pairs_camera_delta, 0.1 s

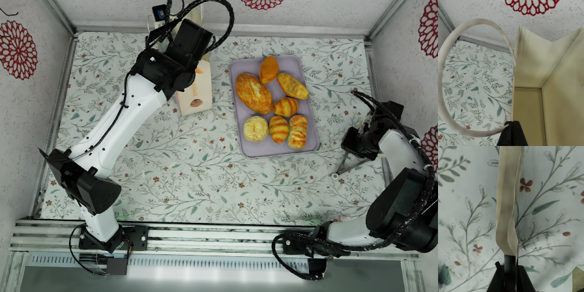R 428 5 878, 6 14 99, 88 47 -11, 11. L -131 -245 695, -29 -53 79, 94 -29 15, 2. Camera 874, 1 -29 -96

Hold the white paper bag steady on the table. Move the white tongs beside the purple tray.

R: position x=-13 y=-38 z=-10 rotation rx=+1.8 ry=-2.6 rz=-9.1 grip=-6 | L: position x=-18 y=+7 z=-27 rotation rx=+0.4 ry=+3.3 rz=+8.7 grip=-2
